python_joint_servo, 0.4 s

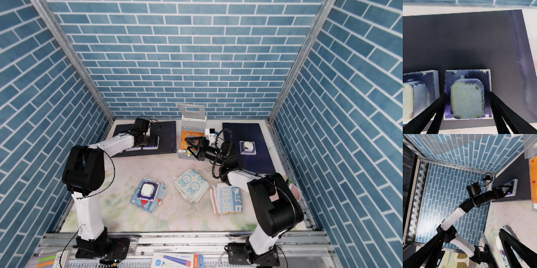R joints 21 101 47 59 -47 82, 375 -26 239, 36 93 7, 22 -1 -98, 93. L joints -10 123 88 -23 -8 -13, 525 232 53, 55 4 -83, 9 -100 1, 74. Camera -30 -91 800, 64 1 -77, 3 -100 1
right.servo_j([0.374, 1.755, 0.825, 1.026, -0.822, 1.428])
right.gripper.move(0.093)
left.servo_j([-0.180, 2.144, 1.544, -0.399, -0.140, -0.228])
left.gripper.move(0.074)

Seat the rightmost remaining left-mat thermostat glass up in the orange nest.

right.gripper.move(0.094)
left.servo_j([-0.181, 2.147, 1.544, -0.396, -0.142, -0.221])
left.gripper.move(0.070)
